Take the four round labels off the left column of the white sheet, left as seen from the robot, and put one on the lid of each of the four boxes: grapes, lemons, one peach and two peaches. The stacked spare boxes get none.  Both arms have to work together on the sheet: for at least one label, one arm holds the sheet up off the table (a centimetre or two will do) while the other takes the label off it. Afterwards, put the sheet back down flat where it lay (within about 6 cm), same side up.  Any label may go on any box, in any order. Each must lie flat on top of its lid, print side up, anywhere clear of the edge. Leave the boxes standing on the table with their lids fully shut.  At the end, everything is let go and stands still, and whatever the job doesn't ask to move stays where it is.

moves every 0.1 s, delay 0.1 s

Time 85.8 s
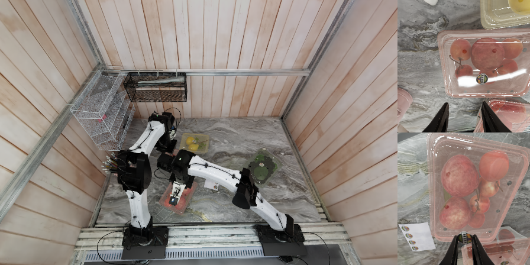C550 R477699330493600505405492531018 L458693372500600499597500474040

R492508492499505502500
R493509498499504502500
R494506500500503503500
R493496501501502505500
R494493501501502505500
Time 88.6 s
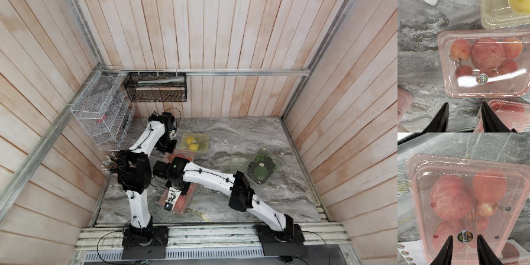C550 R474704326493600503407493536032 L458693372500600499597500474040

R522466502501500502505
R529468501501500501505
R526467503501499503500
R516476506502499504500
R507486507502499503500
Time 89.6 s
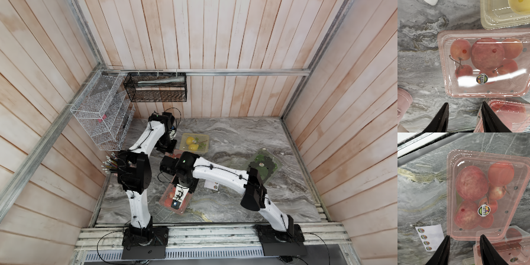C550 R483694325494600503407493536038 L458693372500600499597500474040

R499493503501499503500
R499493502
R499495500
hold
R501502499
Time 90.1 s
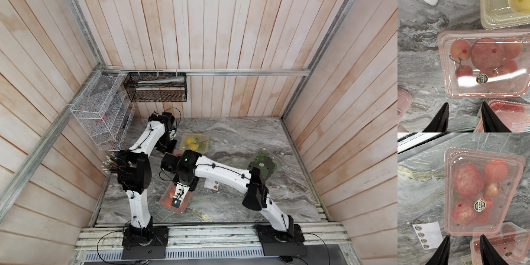C550 R483692326490599504407490535038 L458693372500600499597500474040

R500503500
R501503500
R501502500
R501502500
hold
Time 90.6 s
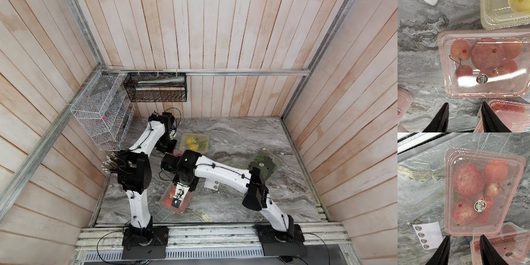C550 R483692326490599504407490535038 L458693372500600499597500474040

R500502500
hold
hold
hold
hold
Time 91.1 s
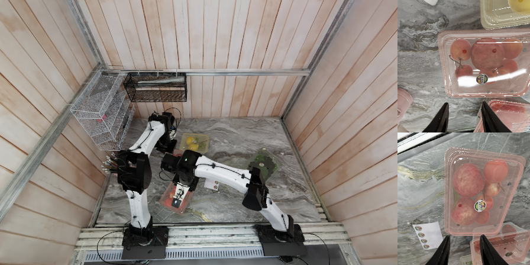C550 R483692326490599504407490535039 L458693372500600499597500474040

hold
hold
hold
hold
hold
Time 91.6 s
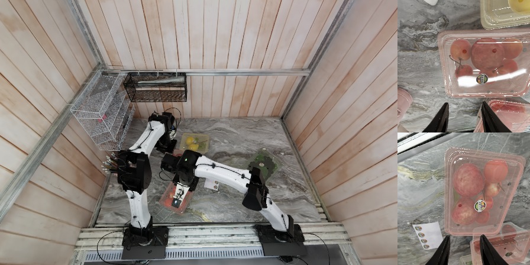C550 R483692326490599504407490535039 L458693372500600499597500474040

done
